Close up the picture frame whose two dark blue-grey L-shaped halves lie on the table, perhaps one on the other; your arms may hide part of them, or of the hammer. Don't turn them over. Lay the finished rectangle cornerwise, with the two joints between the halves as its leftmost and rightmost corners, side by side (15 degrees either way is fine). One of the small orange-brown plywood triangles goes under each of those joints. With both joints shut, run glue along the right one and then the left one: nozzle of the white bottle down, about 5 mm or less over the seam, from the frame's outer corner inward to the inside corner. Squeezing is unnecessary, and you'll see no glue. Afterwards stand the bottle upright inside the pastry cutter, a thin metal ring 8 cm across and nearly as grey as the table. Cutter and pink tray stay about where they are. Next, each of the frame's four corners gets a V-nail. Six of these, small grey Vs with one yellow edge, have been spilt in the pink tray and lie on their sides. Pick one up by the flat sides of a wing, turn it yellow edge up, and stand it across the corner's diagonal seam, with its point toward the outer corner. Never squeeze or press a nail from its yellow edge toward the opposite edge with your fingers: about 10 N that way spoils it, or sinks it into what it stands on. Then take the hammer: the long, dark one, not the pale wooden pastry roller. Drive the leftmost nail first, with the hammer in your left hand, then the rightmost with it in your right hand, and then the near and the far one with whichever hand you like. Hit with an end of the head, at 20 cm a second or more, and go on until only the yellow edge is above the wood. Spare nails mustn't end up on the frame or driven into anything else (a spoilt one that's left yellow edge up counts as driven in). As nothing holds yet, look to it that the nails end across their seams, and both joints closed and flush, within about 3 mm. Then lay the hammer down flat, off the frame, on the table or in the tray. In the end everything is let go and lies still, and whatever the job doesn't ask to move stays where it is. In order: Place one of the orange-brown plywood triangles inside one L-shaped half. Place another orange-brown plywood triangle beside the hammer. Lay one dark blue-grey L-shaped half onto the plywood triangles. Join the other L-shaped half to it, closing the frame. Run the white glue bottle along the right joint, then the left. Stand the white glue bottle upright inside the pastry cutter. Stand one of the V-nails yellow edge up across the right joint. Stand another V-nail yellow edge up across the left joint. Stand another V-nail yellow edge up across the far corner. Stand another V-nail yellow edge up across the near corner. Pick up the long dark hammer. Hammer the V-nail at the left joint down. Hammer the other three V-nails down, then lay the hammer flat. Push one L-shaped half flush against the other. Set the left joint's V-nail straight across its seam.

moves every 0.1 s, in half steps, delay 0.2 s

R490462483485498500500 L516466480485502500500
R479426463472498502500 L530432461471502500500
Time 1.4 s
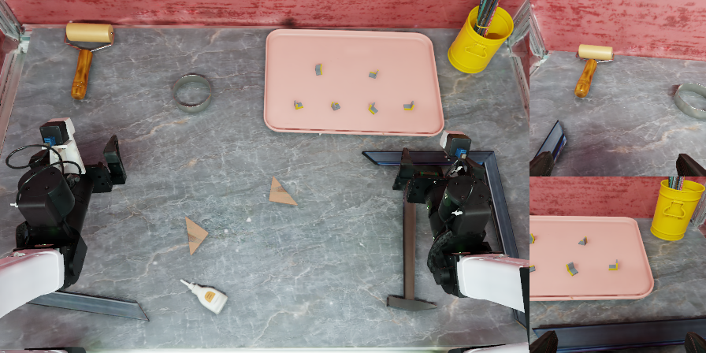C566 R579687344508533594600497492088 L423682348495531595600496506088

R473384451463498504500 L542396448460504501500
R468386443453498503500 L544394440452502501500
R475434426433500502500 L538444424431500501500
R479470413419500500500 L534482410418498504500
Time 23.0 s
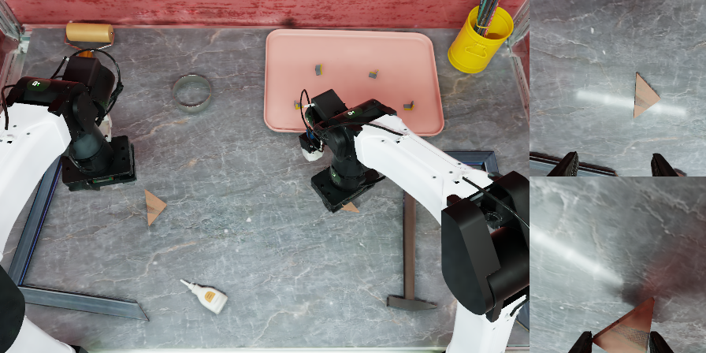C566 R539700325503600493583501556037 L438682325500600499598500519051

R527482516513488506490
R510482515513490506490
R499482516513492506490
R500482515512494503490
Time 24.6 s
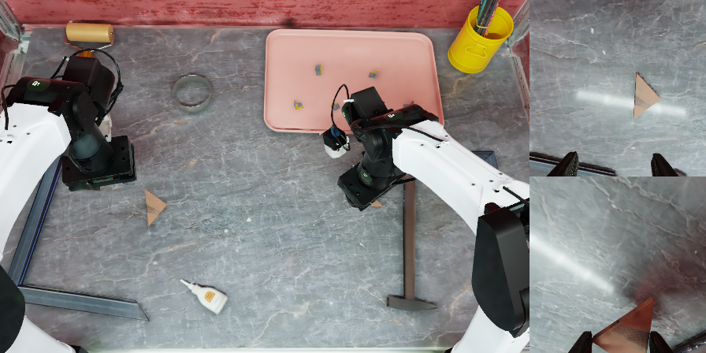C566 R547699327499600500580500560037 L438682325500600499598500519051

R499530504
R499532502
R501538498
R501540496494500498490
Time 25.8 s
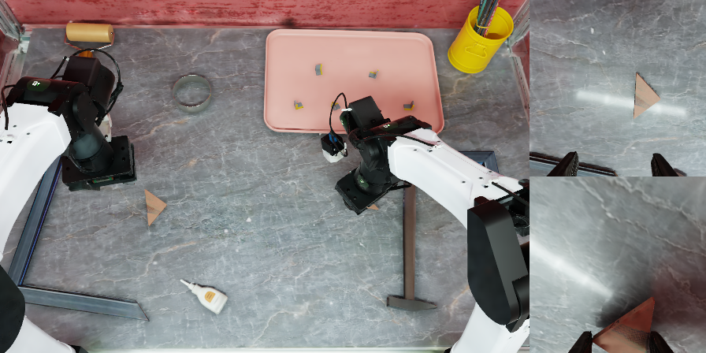C566 R547705328499600503580500560037 L438682325500600499598500519051

R501510496
hold
hold
hold
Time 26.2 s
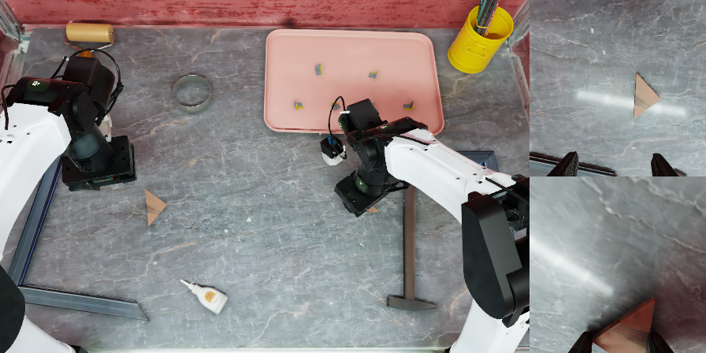C566 R547707327499600500580500560037 L438682325500600499598500519051

R500500500500500500515
R500500500500500500515
R500500500500500500511
hold
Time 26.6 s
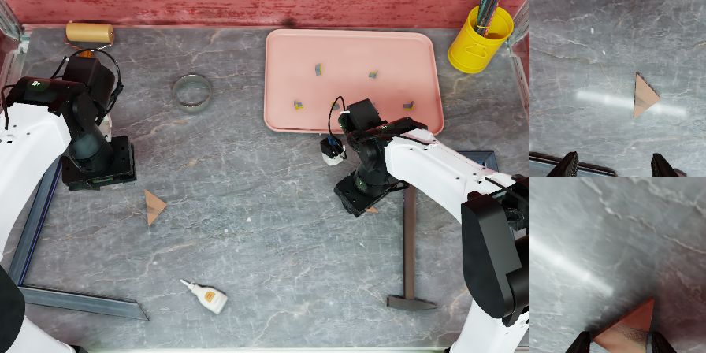C566 R547707327499600500580500560045 L438682325500600499598500519051

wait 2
R500470500 L455512489503508503500
R501438498 L412524479509518507500
R521420500504506501500 L374536468509526511500
R538408505512510501500 L364542467511532513500
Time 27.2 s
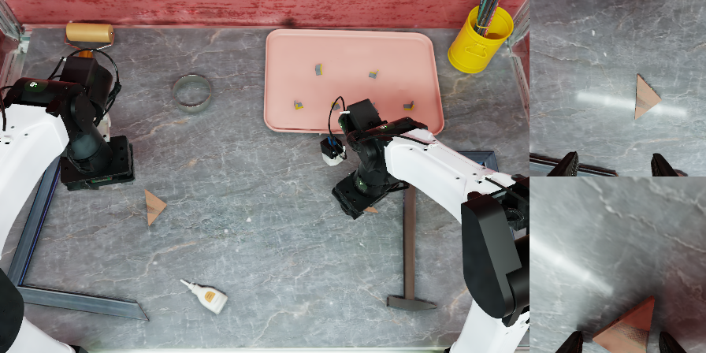C566 R548707327500600499580501560051 L435683324500600500598500518051

R586422504526522505500 L368544475515540515506
R620444501534530505500 L371546478515544515506
R646468498538536507500 L380540482515544515505
R647476511544536506500 L393536488515542515500
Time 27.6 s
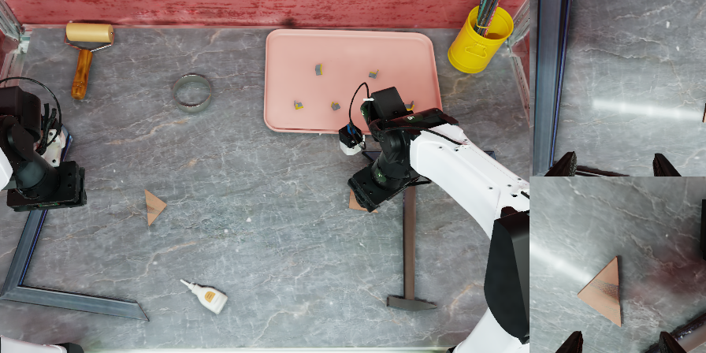C566 R556698327498600505585499553051 L413688318497600506599503510056

R640474526550532506505 L419530493511538513500
R638470533555532505505 L439524495509532511500
R637468537557530506505 L466516501507524506500
R637466537557528506500 L487512502503518503500
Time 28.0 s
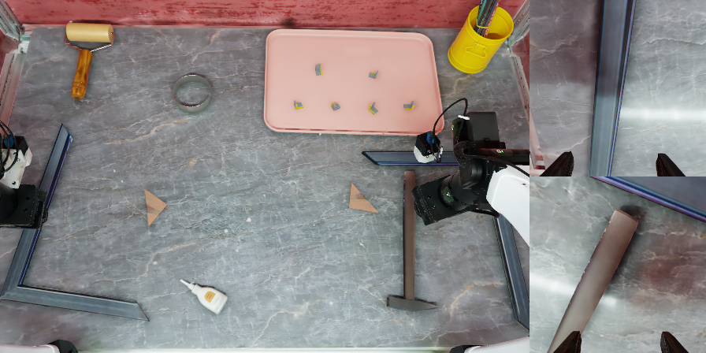C566 R583698322500598519595494529054 L396693314492599512600509497059

R620466538553522503500 L499510502502512501500
R603462540551518502500 L504512499501508498500
R572462539544510500500 L505512497
R555462539537506500500 L505512497
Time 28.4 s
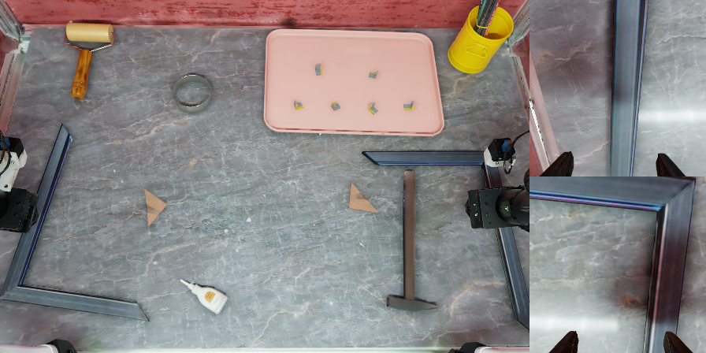C566 R607698322505593537600493506058 L392693314490598515599512489059

R527466535529500500500 L505510497
R510472530521496500500 L502506499
R497478524515494500500 L502504499
R496482520513496499500 L501504498
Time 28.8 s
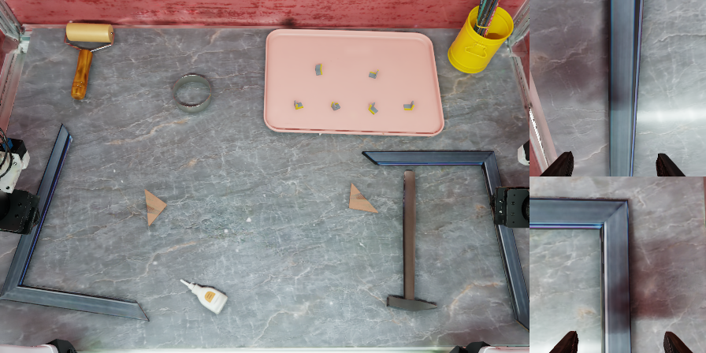C566 R616696324508587548600492498058 L393694314491598516599511487059

R497482518511496499500
R497482518510496501500
R496484513510496501500
R497486510508498500500
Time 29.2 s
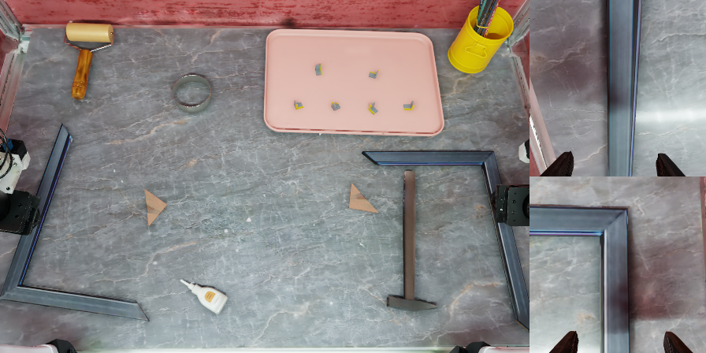C566 R616695325507586550600492499058 L393695314491598516599511487059

R500488508
R501492504
R500494500
R500496500
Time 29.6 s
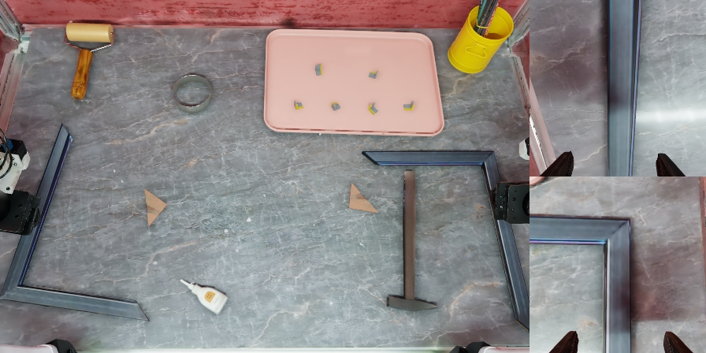C566 R616694327506585553600493500058 L393695314491598516599511487059

hold
hold
hold
hold
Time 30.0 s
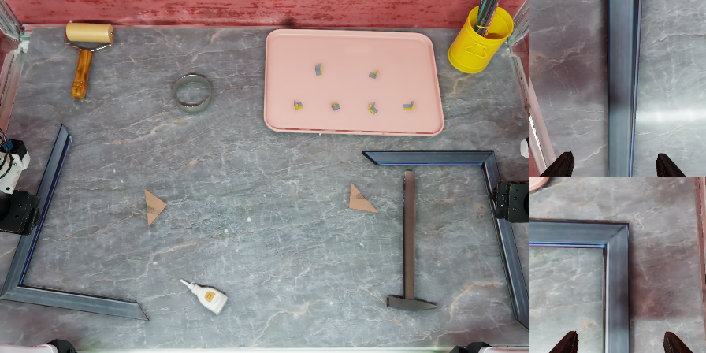C566 R616693327506584554600493500058 L393695314491598516599511487059

R500524500493500504500
R501540502488500507500
R501552504483500510500
R502552507483500510500
R505532512490500505500
R505522510493500504500
R504520507493500504500
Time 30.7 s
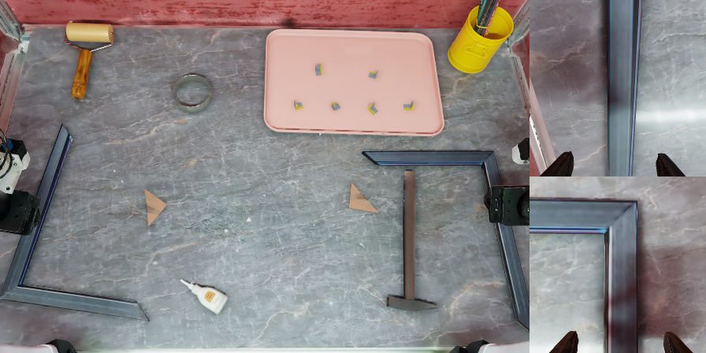C566 R616701326502588548600497500058 L393695314491598516599511487059

R505520510493500504500
R504522509493500504500
R504522507493500504500
R503522505493500504500
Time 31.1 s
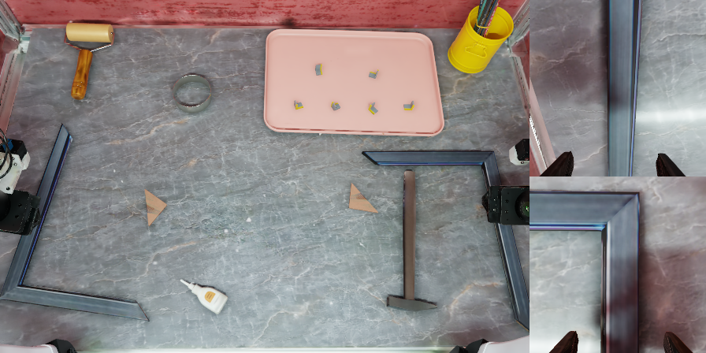C566 R616704327501589545600499500058 L393695314491598516599511487059

R504516507495500503500
R502510507
R504506507
R504504507
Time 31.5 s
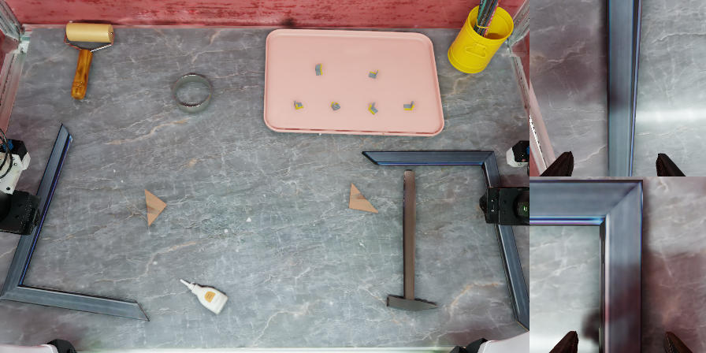C566 R616706326500590543600500500058 L393695314491598516599511487059

R504504507
R502504509
R502504507
R501504502
hold
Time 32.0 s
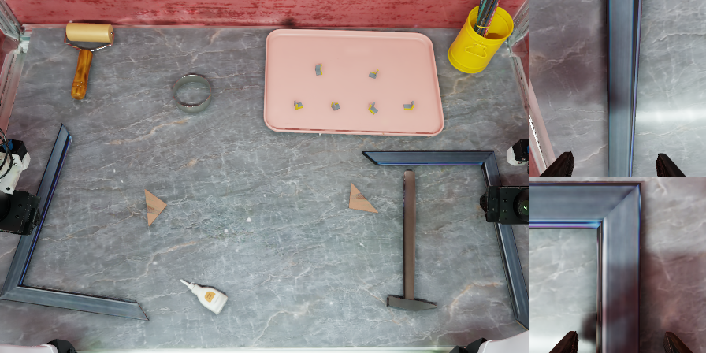C566 R616706327500590543600500500058 L393695314491598516599511487059

hold
hold
hold
R499502498498500499460
R499502498498500499460
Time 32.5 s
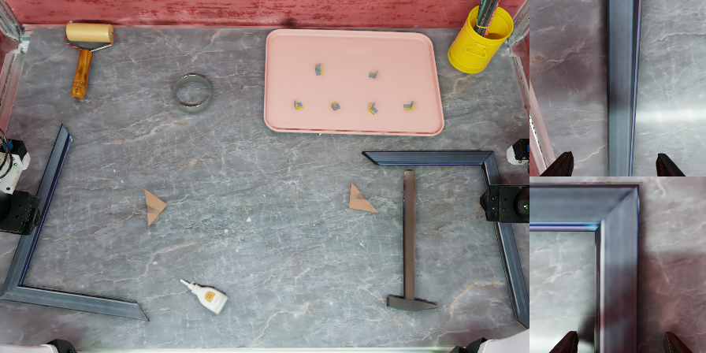C566 R617707328499590543600500500058 L393695314491598516599511487059

R499502498498500499478
R501502498498500499488
R501502498498500499488
R501502498498500499488
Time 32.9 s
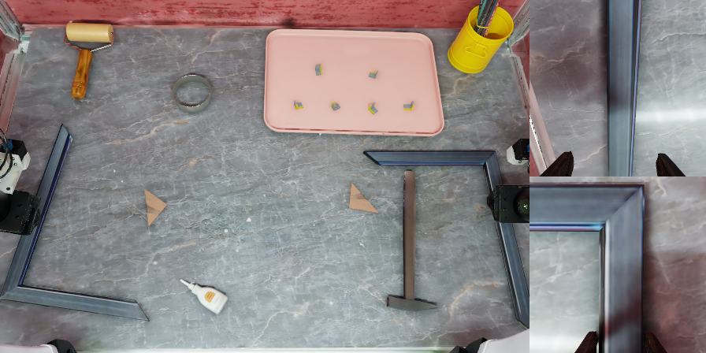C566 R617707328499591543600501500030 L393695314491598516599511487059

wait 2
R499464496
R499428496
R497398497
R495374503
R465398507504492499490
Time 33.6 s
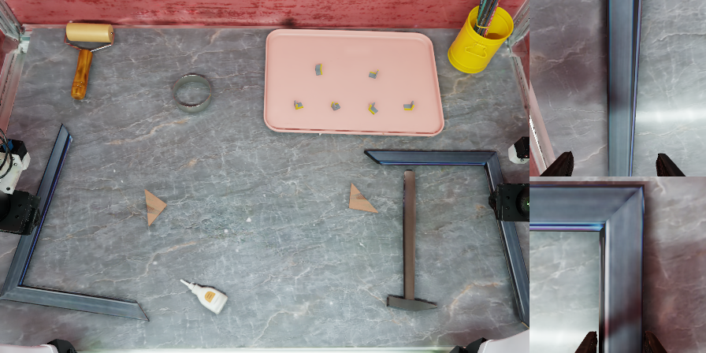C566 R617703327499592540600502500030 L393695314491598516599511487059

R433434510502486501490
R426470504499484504490
R425484508499484504490
R429484515502486501490
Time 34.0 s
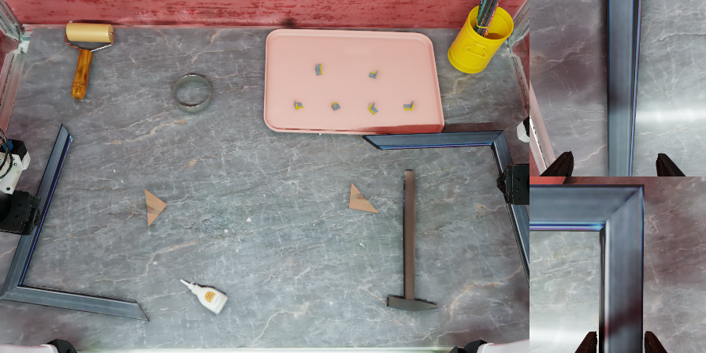C566 R611689330497591541600500506030 L393695314491598516599511487059

R421482523506486500490
R440480520508490500490
R443480519508490500490
R440482522509490498490
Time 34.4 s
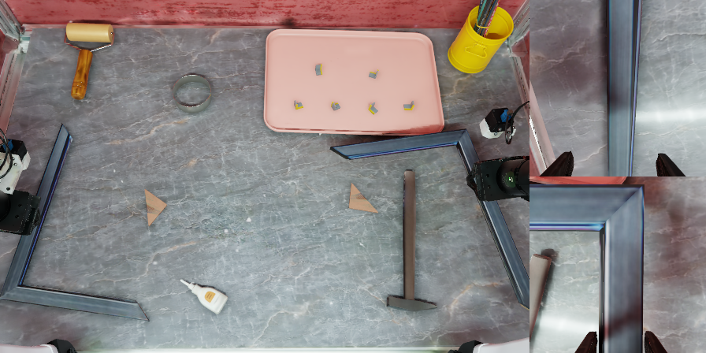C566 R598690332492592537598502517030 L393695314491598516599511487059

R426482527509486498490
R438482526510488501490
R446482530510490501490
R442482535510490501490
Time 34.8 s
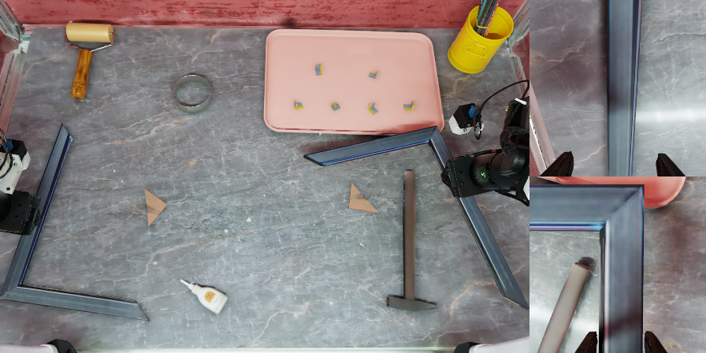C566 R587690334488593535596502526030 L393695314491598516599511487059

R426484541510486501490
R440486535510488501490
R443488534510490501490
R438488536510490501490
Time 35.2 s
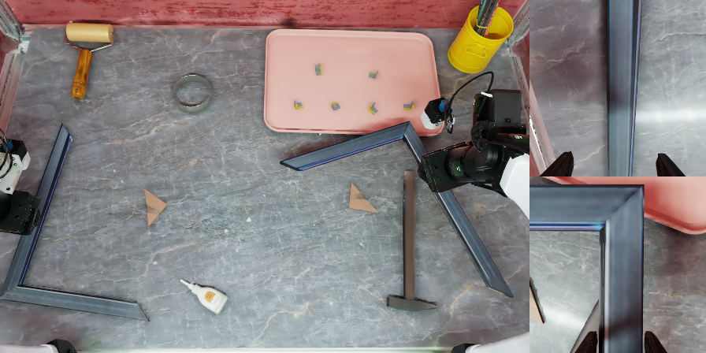C566 R576690337485593535594502535030 L393695314491598515599511487059

R425488543510486503490
R437486538510488503490
R440486537510490503490
R436486536510488503490
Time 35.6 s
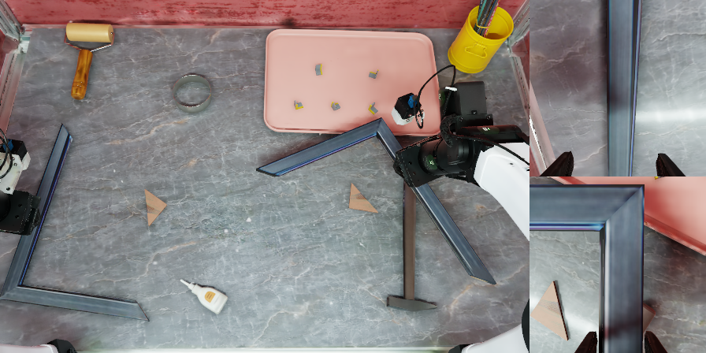C566 R566691340482593533590502543030 L393695314491598515599511487059

R422488540508486502490
R437488532507488504490
R437488532507488504490
R434488529505488504490
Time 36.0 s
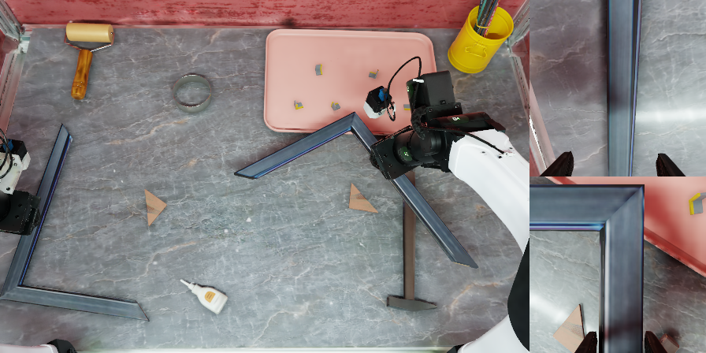C566 R555691344479592532586502551030 L393695314491598515599511487059

R419490535505484504490
R435490525505488504490
R435492523503488503490
R433492524503488503490
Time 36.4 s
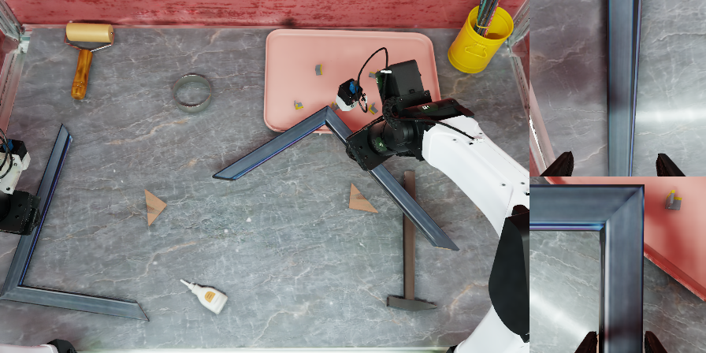C566 R544691348476592531581501558030 L393695314491598515599511487059

R418492533503484503490
R435492523503488503490
R434492519503486505490
R434494519501486504490
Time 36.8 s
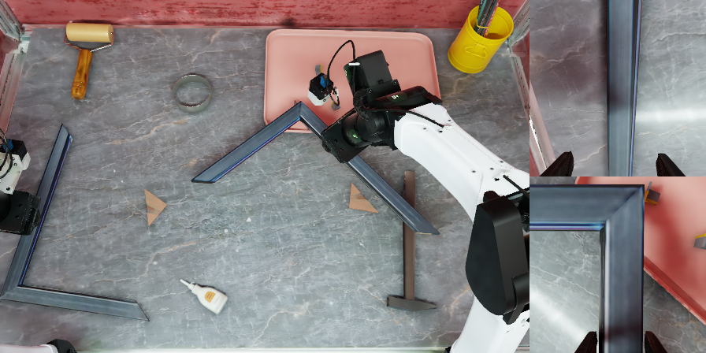C566 R533691352473592529576501565030 L393695314491598515599511487059

R420494527503482505490
R436494521503484505490
R430494513501482504490
R427492515501480504490
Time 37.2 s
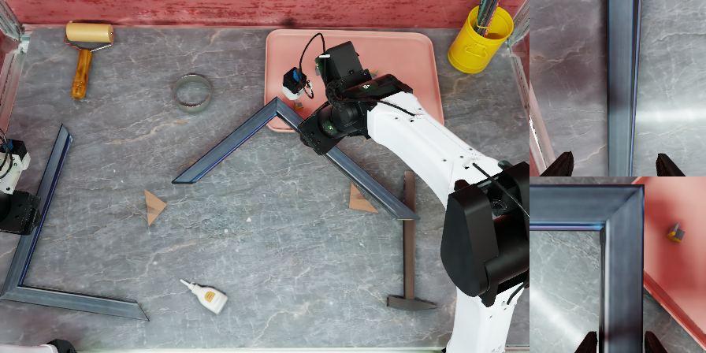C566 R522691356471592528571501570030 L393695314491598515599511487059

R414492525501478504490
R432494514501482504490
R433510508499480504490
R441520504497480503490
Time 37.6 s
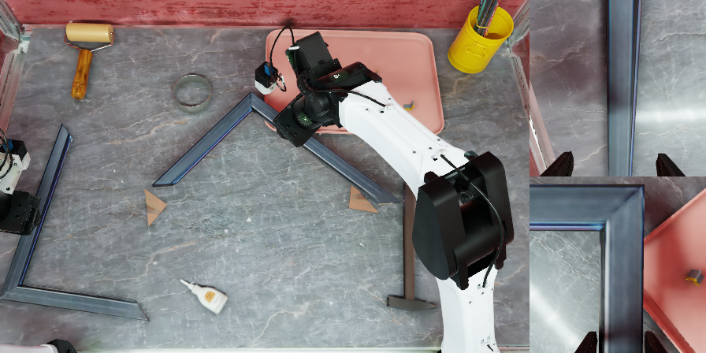C566 R511691360469592526565500576030 L393695314491598515599511487059

R449518510498484506490
R466528503498488506490
R480532496498492506490
R485532500500496506490
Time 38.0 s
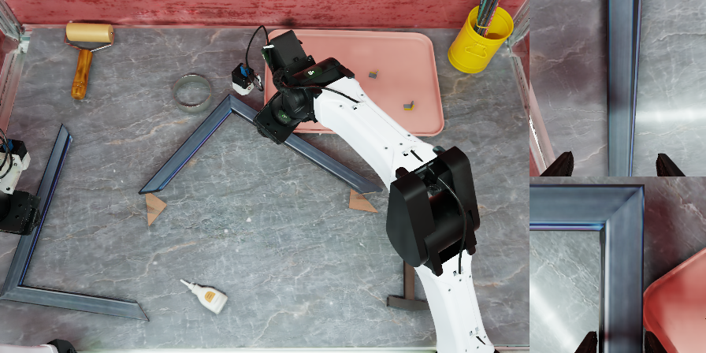C566 R503695362468592523559501581030 L393695314491598515599511487059

R487536501500496506490
R487538501500496506490
R487532502502496507490
R485524502502496507490
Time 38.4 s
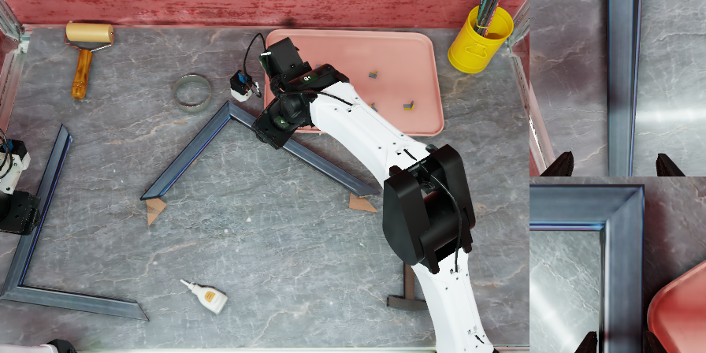C566 R503700361468592521559501581030 L393695314491598515599511487059

R484522504502496507490
R484522504502496507490
R487524501502496507490
R488522499500496506490
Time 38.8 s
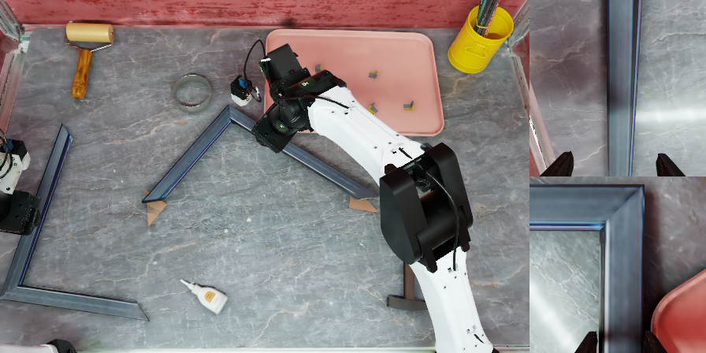C566 R503703362468592522559501581030 L393695314491598515599511487059

R488514499500496506490
R489508501502496507490
R489506501503496505490
R490508499501496504490
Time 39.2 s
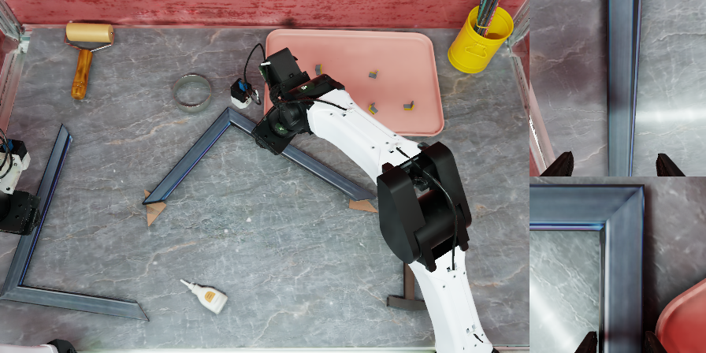C566 R503705362467592521558502581030 L393695314491598515599511487059

R492506500
R492506498
R492506498
R494504498
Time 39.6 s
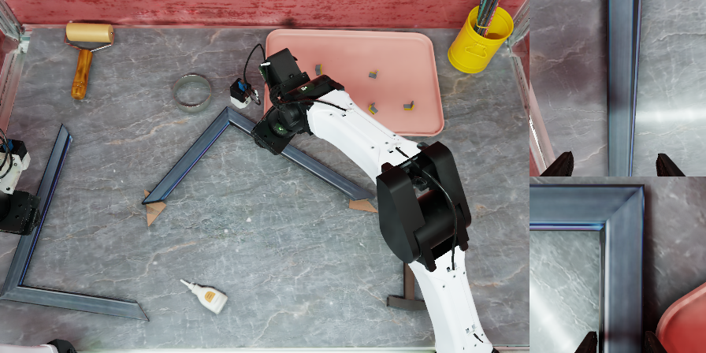C566 R502705362466592522558502582030 L393695314491598515599511487059

hold
hold
hold
hold
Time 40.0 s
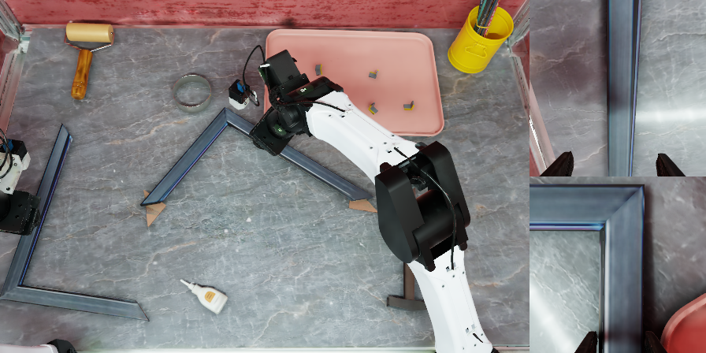C566 R501706362465591521557502582030 L393695314491598515599511487059

L500522500492500498500
L500540500485500494500
L500550500481500493500
L498540506485500494500
L494516515
L493506519500500500500
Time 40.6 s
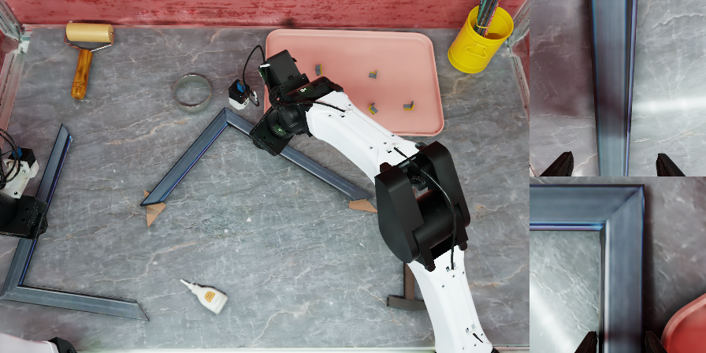C566 R501706362465591521557502582030 L394702312496600506599505487059

L493506519500500500500
L495508519498500499500
L495510517
L496508515498500499500
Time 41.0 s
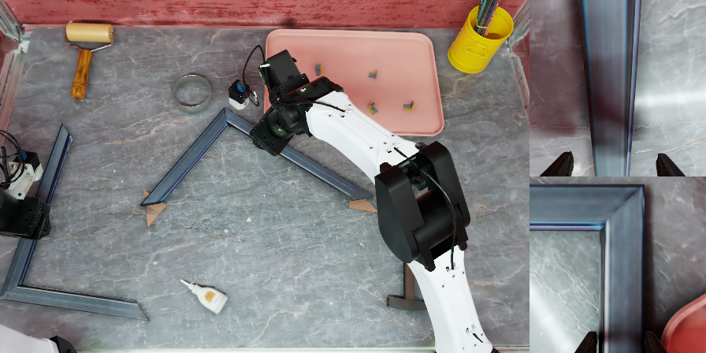C566 R501706362465591521557502582030 L394706312498600501599503486059

L494508515
L494508515500498500500
L494502515
L496496515
